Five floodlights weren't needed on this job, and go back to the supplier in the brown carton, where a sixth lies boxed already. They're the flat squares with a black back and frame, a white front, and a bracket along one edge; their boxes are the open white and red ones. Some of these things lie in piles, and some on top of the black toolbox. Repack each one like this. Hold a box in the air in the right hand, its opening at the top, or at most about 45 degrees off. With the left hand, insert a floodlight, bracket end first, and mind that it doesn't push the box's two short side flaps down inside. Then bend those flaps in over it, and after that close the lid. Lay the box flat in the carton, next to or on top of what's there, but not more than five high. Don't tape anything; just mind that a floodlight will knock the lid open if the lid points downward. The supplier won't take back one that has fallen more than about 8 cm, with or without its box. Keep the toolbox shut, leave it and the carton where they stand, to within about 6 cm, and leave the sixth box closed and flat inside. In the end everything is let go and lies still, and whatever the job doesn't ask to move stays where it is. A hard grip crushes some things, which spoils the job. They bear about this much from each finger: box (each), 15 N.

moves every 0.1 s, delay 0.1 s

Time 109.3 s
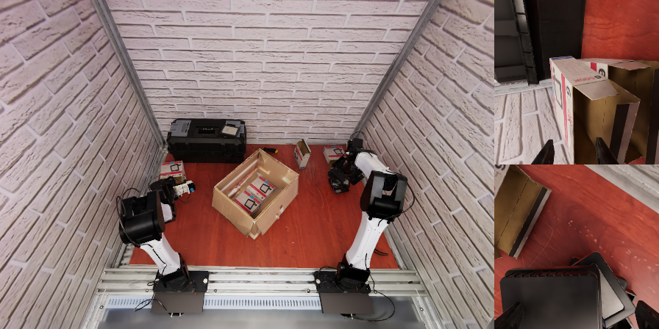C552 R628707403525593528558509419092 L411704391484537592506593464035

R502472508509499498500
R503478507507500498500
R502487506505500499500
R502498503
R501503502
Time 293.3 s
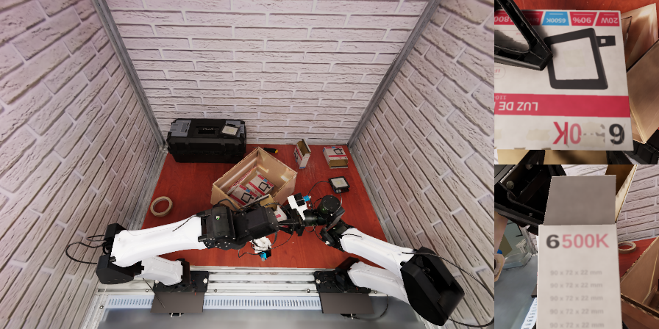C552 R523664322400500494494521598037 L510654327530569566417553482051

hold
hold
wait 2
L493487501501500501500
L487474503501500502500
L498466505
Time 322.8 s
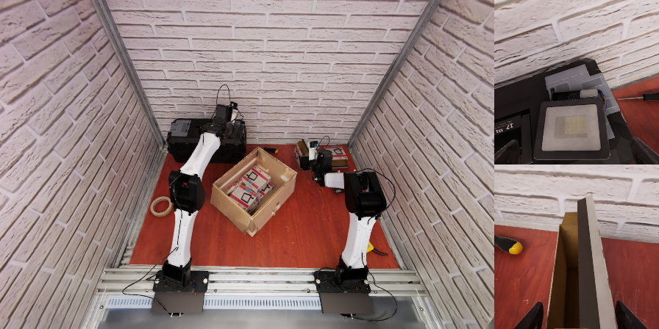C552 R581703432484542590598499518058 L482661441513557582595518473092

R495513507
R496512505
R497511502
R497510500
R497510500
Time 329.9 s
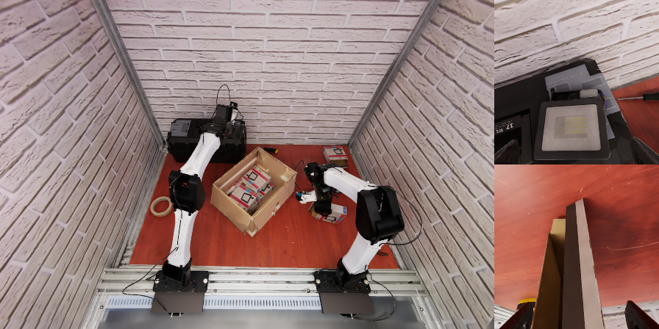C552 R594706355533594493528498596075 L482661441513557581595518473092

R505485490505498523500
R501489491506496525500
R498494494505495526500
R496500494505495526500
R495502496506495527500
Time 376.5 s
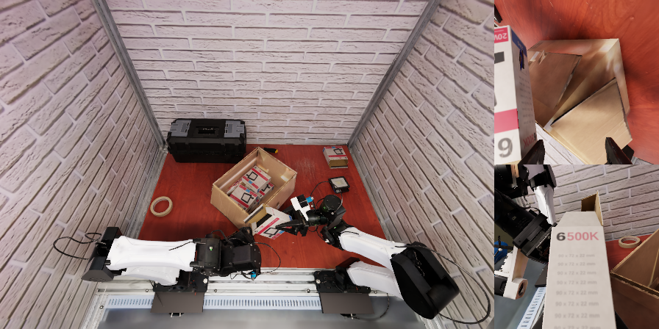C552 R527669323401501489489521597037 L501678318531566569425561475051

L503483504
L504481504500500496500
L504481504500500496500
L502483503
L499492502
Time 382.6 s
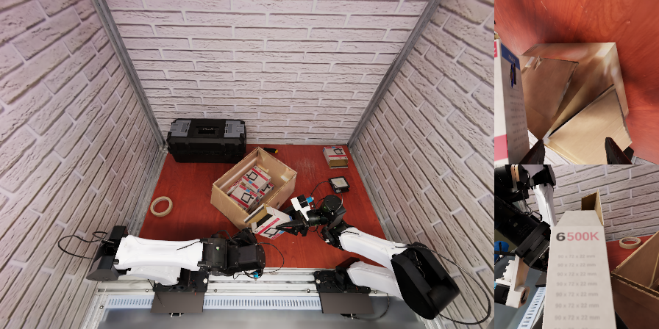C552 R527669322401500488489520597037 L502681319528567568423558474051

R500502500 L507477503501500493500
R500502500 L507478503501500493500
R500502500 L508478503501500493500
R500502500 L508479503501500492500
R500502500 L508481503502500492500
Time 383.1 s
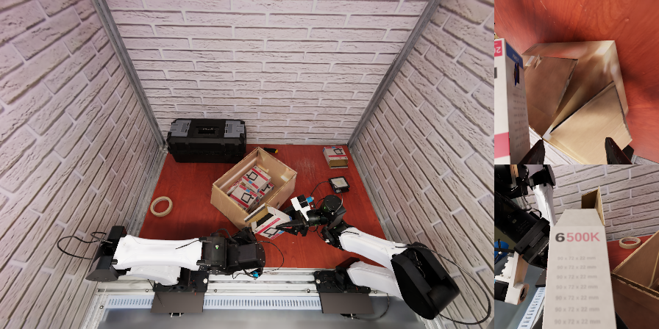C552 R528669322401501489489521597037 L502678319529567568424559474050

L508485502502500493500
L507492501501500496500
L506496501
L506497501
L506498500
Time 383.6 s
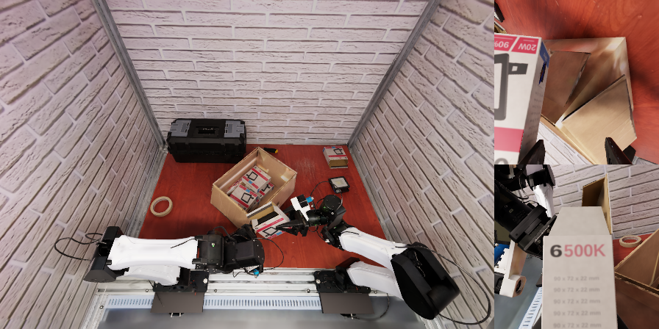C552 R528669322401501488489522597037 L503676320531566569426562474050

L506499500
L505500500
L505500499
L505500499
L505500498
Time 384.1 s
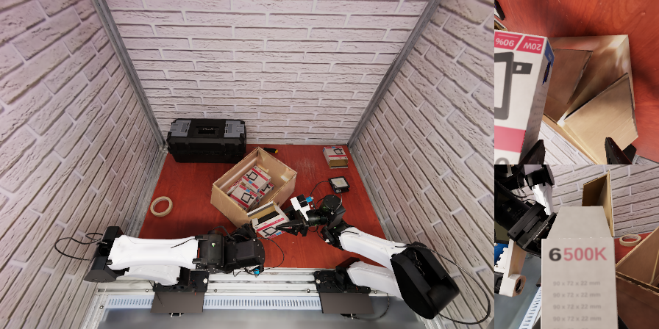C552 R528669323401501489489523597037 L503675320531565570426562475050

L505501498
L505501498
L504502498
L504502498
R500498500 L504502498
R500498500 L504502498
R500498499 L500504497
R500497500 L496505496
R500497500 L490503495
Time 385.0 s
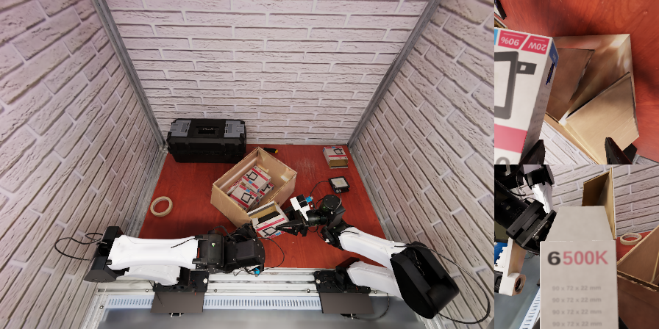C552 R528670322401501488489524597037 L503675320531564570426563475050

R500497500 L485502495
R500498500 L479495495
R500498500 L475491495499500503500
R500498500 L477486497498501510500
R500498500 L480481499498501515500
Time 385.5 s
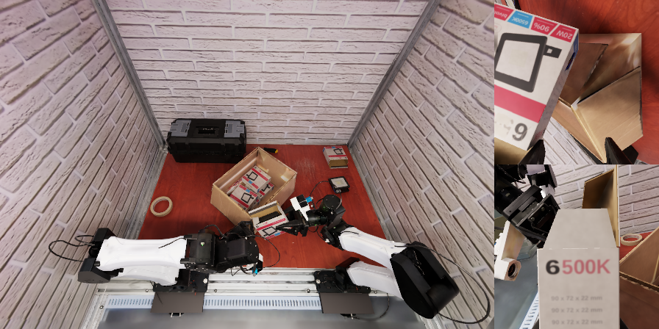C552 R528670322401501488488523597037 L502666320538560570433570476050

R500498500 L488482501498503523500
R500498501 L492493502497505533500
R500498501 L496502505497505535500
L499506505496505532500
R500498501 L501508503495504527500
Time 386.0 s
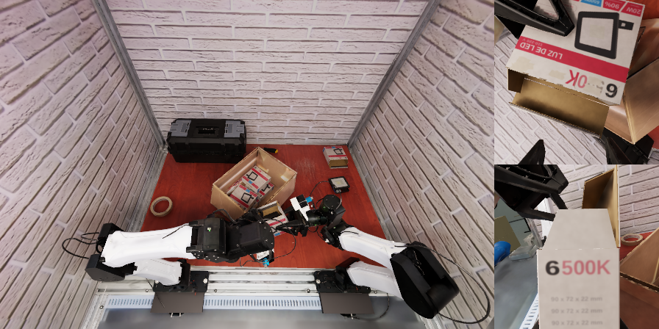C552 R528670322401501488488523597037 L511650323533562571426564478050

L504508503495503523500
L505510502495503520500
L502512501494503519500
L498514500494503518500
L491519498494502518500
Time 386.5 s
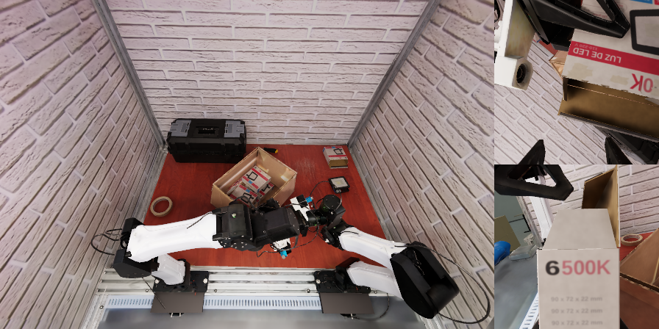C552 R528670322401501488488523597037 L522642327532563571424561479050

L488521496494502518500
L488523496494502519500
L489521496494502518500
L488522497495502517500
L486523496494502517500
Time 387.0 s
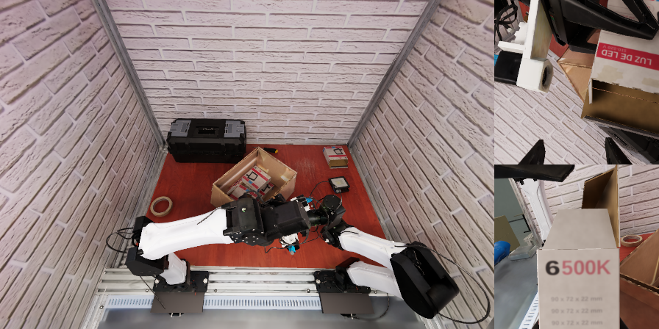C552 R528669322401501488488522597037 L526640328531564571423560479050

L486523496494502517500
L488522496494502517500
L488523495494502517500
L485525495494502518500
L482527494494502517500
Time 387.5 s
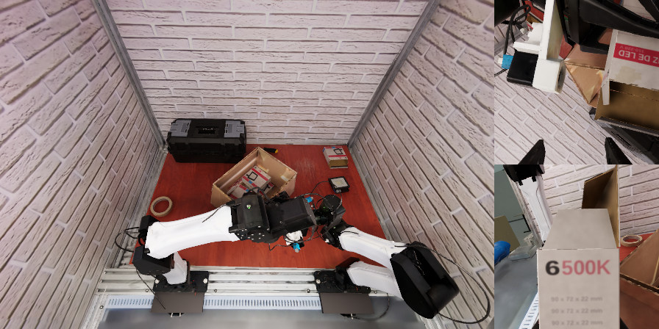C552 R528669322401501488488522597037 L529638329531564570423561480050

L480528494494502517500
L480527493494502517500
L480527493494501517500
L480527494494501517500
L481525494495501516500
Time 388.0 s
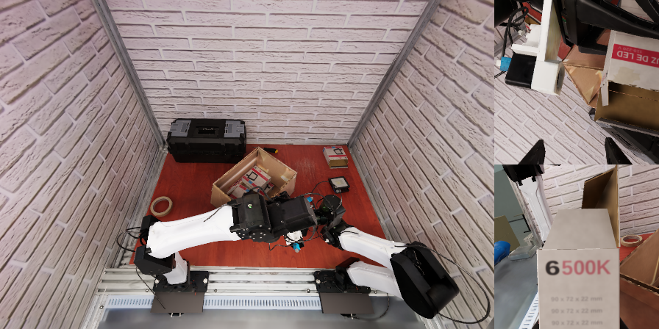C552 R528669322401501488488522597037 L528640329530566569421558479050

L484522495496501514500
L486517496497500511500
L489512498498500508500
L492506499499500505500
L495503499
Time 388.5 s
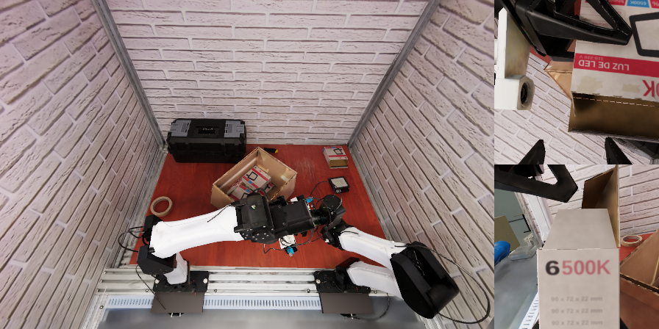C552 R528669322401501488488522597037 L524645327523571567415548478050

L497500500
hold
L500498500
L500497500
L500497501
L500498501
L500498500
L500498500
L500498501
L500498501
L500498500
L500498500
L500498500
L502503500500500501500
L505508500500501504500
L507513500500501506500
L509518500500502508500
L508517500500502508500
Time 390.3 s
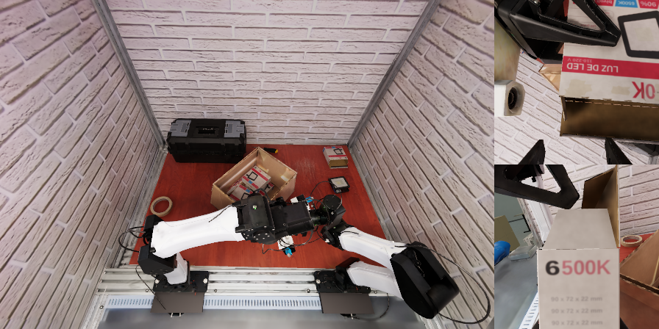C552 R528669322401501488488522597037 L524647327521572566413545478050

L506513500500502506500
L501509499501502505500
L498509499501502504500
L496509499501502504500
L494505499
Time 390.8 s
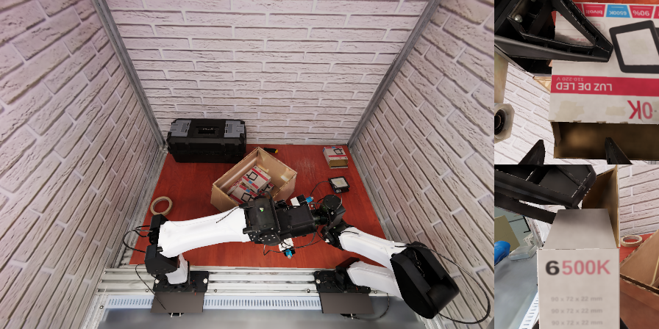C552 R528669322401501488488522597037 L524652327517574566411540478050

L491502498
L489502498
L490503498
L492503499
L497501500
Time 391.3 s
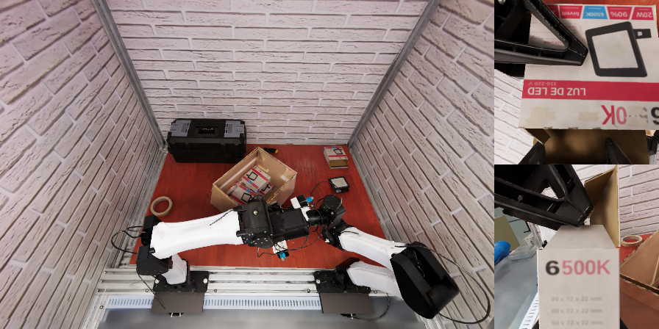C552 R528669322401501488488522597037 L520654327517573566411541478050

hold
L502501501
L503504501
L504506501
L505506502
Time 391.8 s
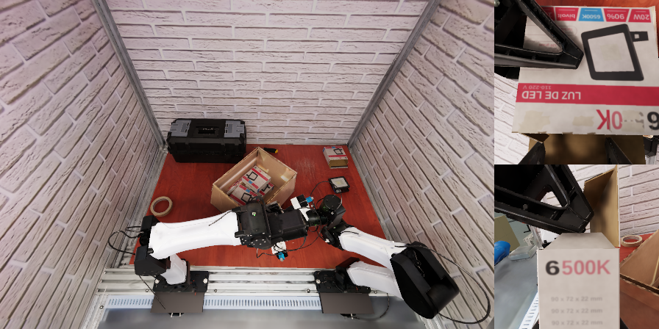C552 R528669322401501488488522597037 L520655327518573566411541478050

L504504502
L503503501
L502502501
L501502501
L501502501
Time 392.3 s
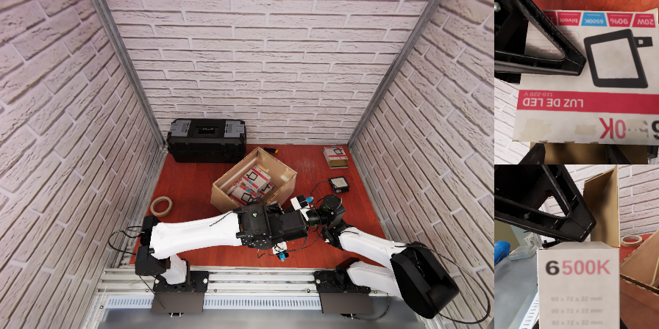C552 R528669322401501488488522597037 L521655327518573566412542479050

L501502501
L501502501
L501502501
L501502501
L501502501
L501502500
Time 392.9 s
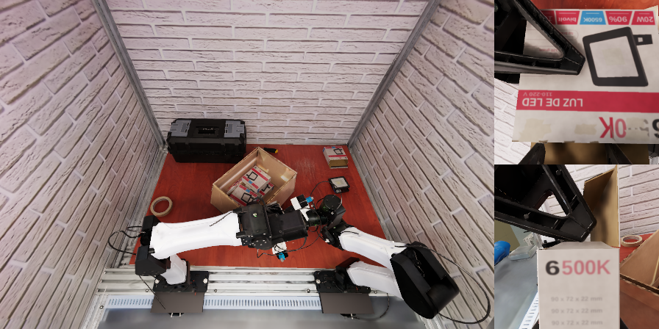C552 R528669322401501488488522597037 L521655327518573566411540480050

hold
hold
hold
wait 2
L494490498496501499500
L487481497493503498500
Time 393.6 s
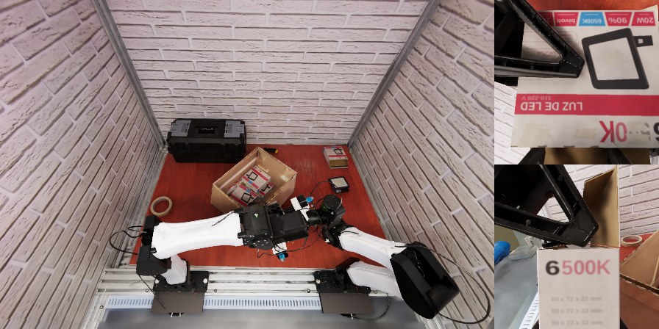C552 R528669322401501488488522597037 L521656327518573566410540480050

L482475498487506496527
L478473497483508495527
L477478500480511494516
L479484502478514494500
L486497510479514495500
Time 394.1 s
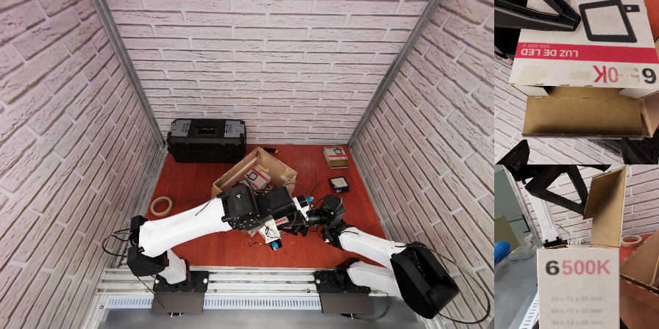C552 R528669322401501488488522597037 L514648332523582552412541475077

L494504514482514496500
L504510509487513496500
L512514504490512496500
L518517498494510495500
L519520496495508496500
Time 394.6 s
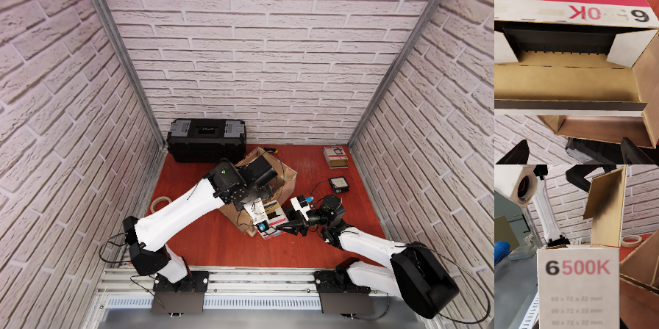C552 R528669322401501488488522597037 L512654339527589537410537477077

L516509486497506496500
L513496477498504495500
L510491474499503495500
L507491475499501496500
L503492478499500497500
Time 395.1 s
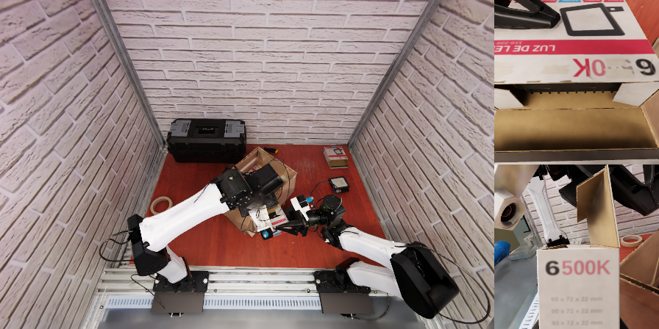C552 R528669322401501488488522597037 L516656333530589535410538481077

L500493480498499497500
L499494481498499497500
L499495482498498497500
L500499483499499497500
L500502485
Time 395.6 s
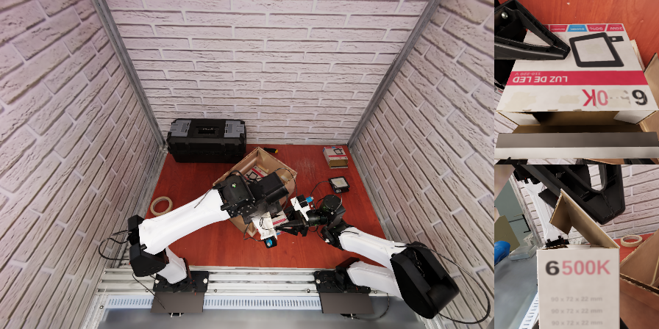C552 R528669322401501488488522597037 L518656329531588535410539480077

L500504488
L502500491499499497500
L503499492499499496500
L504500492499499496500
L505502491498500496500
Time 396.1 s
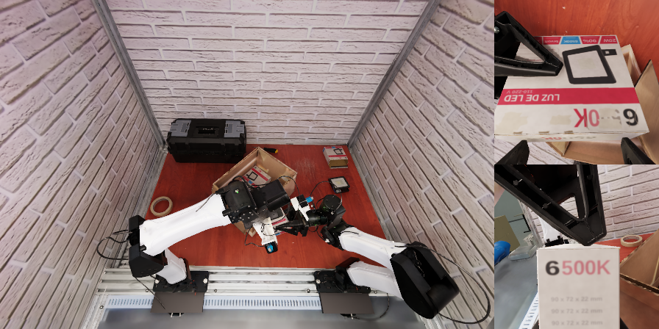C552 R528669322401501488488522597037 L518658327529589536410538479077

L505502491498500497500
L505501491498501497500
L505501492497502497500
L505501492497502497500
L505501492497502497500
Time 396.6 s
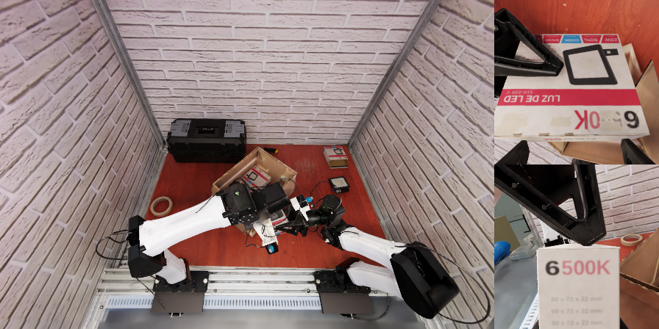C552 R528670322401501488488523597037 L518658327529588538410539479077

L505501491497502497500
L505501492497502497500
L505501492497502497500
L504501493497502498500
L504501494497502498500
L504501495497502498500
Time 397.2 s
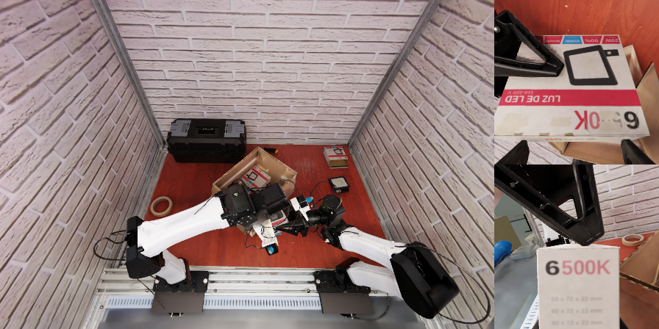C552 R528670322401501487487523597037 L518658326530588538411540479077

L504501495497501499500
L504501496497501499500
R500499502 L504501496
R500499502 L504501496
R500499502 L500495497
L497488498
L485479509496497493500
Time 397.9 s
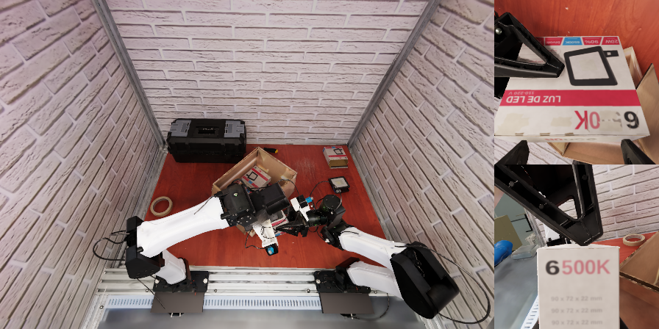C552 R528669322401501487487522597037 L518658325532588535411540479077

L472472522496492489500
L456474545498486481500
R500503497498498499500 L447476559501482475500
R500504496497498498500 L446482566505482472500
R500504496497498498500 L454482567508484471500
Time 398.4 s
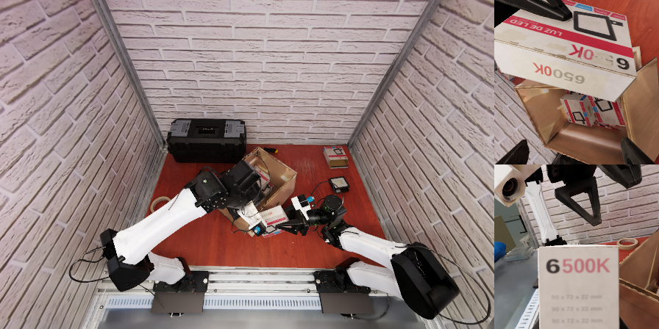C552 R527668323401500490490520598037 L503653339547581535431558458077

R498492500500499498500 L460481568513487470500
R496481505504500499500 L461479570516488471500
R492457514513502498500 L459476570521490472500
R488443521518504497500 L459471571524490474500
R484451530525506493500 L457469570528491477500
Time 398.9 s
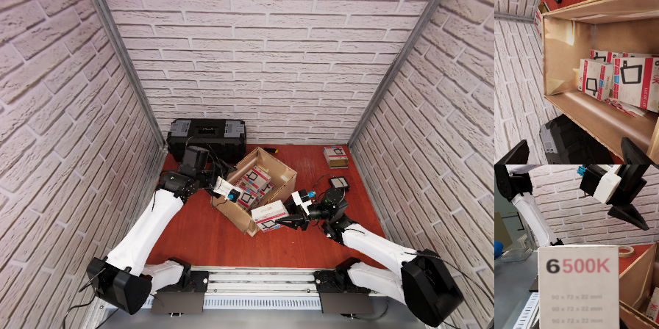C552 R525654327400500491491506599037 L485653365564556553468582453077

R482470536529507489500 L456468571530490480500
R480501541530508485500 L453471573530489484500
R479520545531508483500 L450471574531488486500
R479530544533507482500 L446469574533488490500
R480528543537506483500 L444468573535487493500
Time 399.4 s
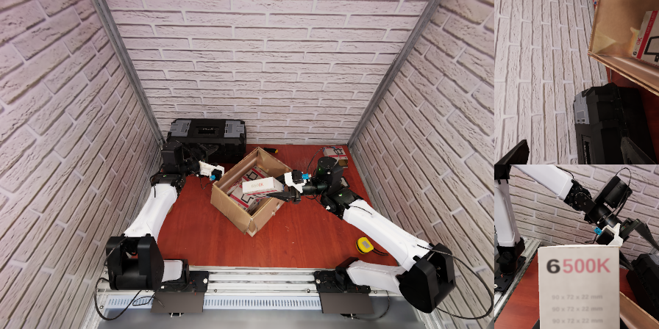C552 R517643344401513503498464593037 L469651391567522571493597476077

R481525541540503482500 L449468562532487497500
R482523540541500481500 L455466552529488500500
R482522539540497479500 L467462533523490501500
R482524538539495478500 L474461520518490501500
R482532536536492476500 L480469511511491501500
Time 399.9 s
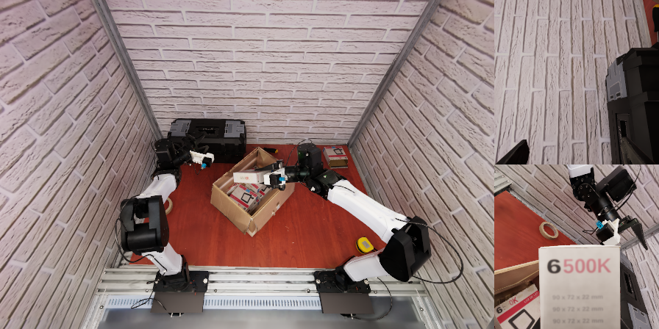C552 R509648361406530515487425565037 L458648408565501576497600500077

R482539534533490475500 L481478510507491500500
R483553525521491477500 L480482511505490500500
R486564514510493481500 L480483511504490500500
R490561504502495486500 L481487510503490500500
R492552501498496490500 L486493508502492500500
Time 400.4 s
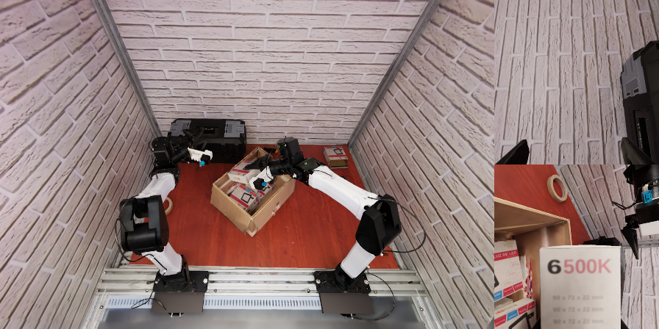C552 R503664372414548518462417541037 L456643409563497578497600506077

R495536498498498494500 L491499506500494499500
R497524497497498496500 L495500504500496500500
R498516496498498498500 L497500502
R498513496498498499500
R498513496497498499500
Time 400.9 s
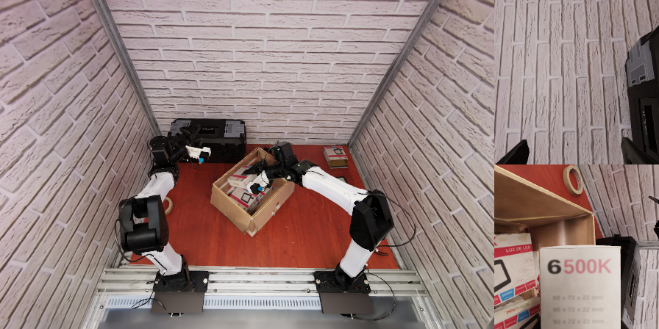C552 R502670373416552518458419540037 L454643410558497581497600506077

R498513496497498499500
R498512496497498499500
R498510496497498500500
R498505496
R498500497
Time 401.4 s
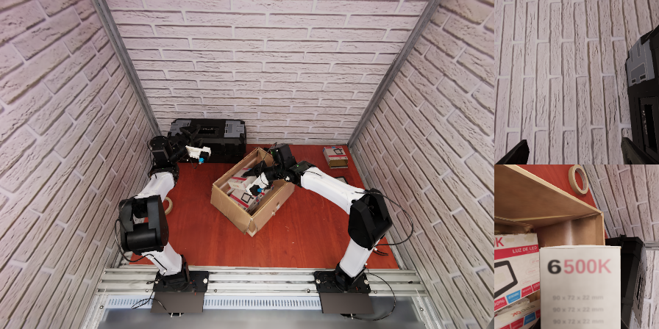C552 R502674372417554516456421542037 L454643410558497581497600506077

R498496498
R498497498
R499497499
R500498499
hold
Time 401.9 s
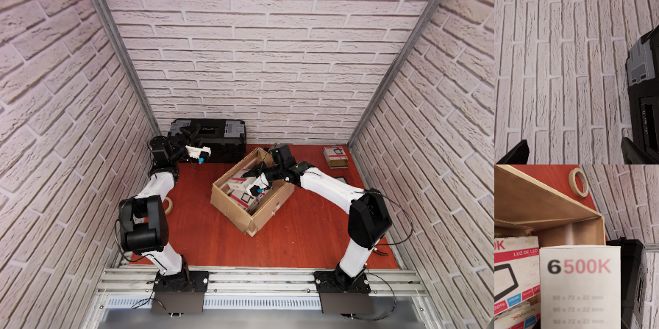C552 R502673372416553514457420542037 L454642410558497581496600507077

hold
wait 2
R498512501499500499500
R495525502498499499500
R493535502497499498500
R493541502496499497500
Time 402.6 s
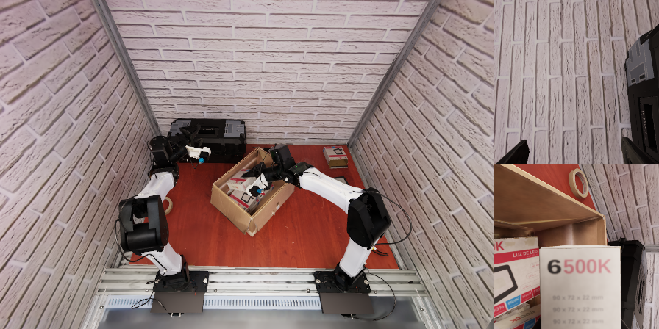C552 R501677372416553513456421542037 L454643410558497581496600506077

R494533501497499497500
R494523502
R495516502500500499500
R496516502499500498500
R498513502
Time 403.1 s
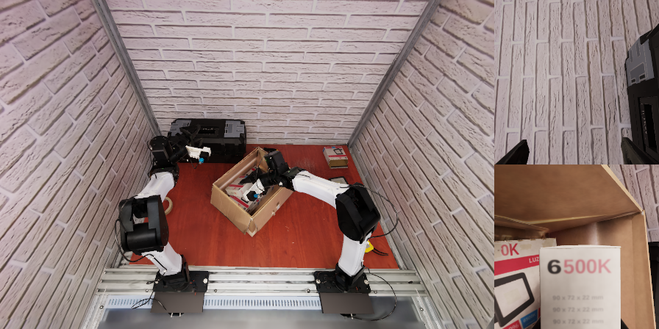C552 R499687372417555511454423544037 L454643410558497581496600506077

R499511501
R500505501
R500502501
R500501501499500497540
R500499501498500496540
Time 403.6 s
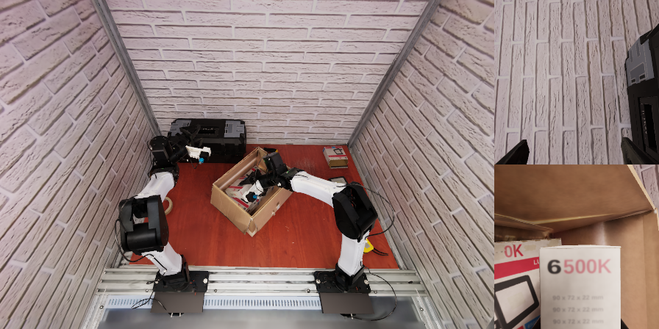C552 R498689372418556510453424545055 L454643410558497581496600506077

R503505499493500491532
R506515495488501485511
R510525492484501481506
R514530489483501480500
R516530488484501480500
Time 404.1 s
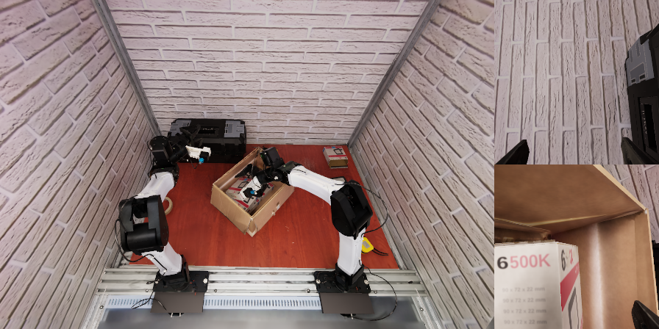C552 R497688373422563504447432550087 L454643410558497581496600506077

R517527487486501482500
R518523486488501483500
R518519486489501485500
R517518487490501485500
R515516489491501487500
